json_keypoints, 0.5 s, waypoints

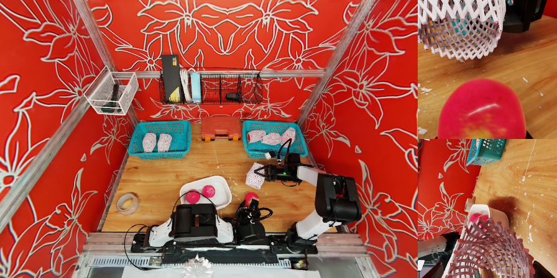R 289 -174 118, 17 96 -22, 31 -27 -91, 77. L 167 -140 36, 88 -37 -28, -40 -91 -6, 57. Camera -126 57 875, 64 1 -77, 1 -100 -1
{"right": {"points": [268.5, -289.6, 144.4, 274.2, -161.5, 162.2, 304.1, -187.4, 73.4]}, "left": {"points": [61.2, -94.8, 70.4, 151.7, -174.6, 34.0, 182.7, -104.4, 38.4]}}

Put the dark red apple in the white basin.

{"right": {"points": [274.8, -275.4, 144.6, 293.1, -150.6, 168.9, 315.8, -170.8, 82.2]}, "left": {"points": [73.4, -67.6, 111.9, 146.2, -156.1, 61.2, 187.4, -97.5, 69.2]}}
